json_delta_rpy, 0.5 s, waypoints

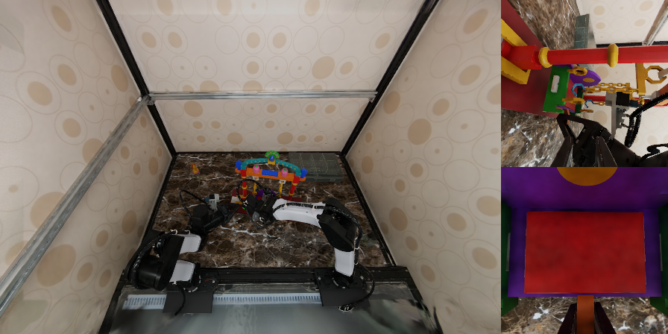R 282 -9 64, 49 -9 -87, -18 -98 0, 12. L 276 127 133, 59 -79 -19, 5 -20 98, 18. Camera -126 71 897, 65 -2 -76, -2 -100 0

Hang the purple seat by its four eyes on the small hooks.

{"right": {"position": {"x": 0.0, "y": 0.9, "z": -3.7}, "rotation": {"roll": -0.3, "pitch": 0.5, "yaw": -0.4}, "grip": 0.00}, "left": {"position": {"x": -0.1, "y": 0.1, "z": -0.3}, "rotation": {"roll": -0.1, "pitch": 0.0, "yaw": 0.0}, "grip": 0.20}}
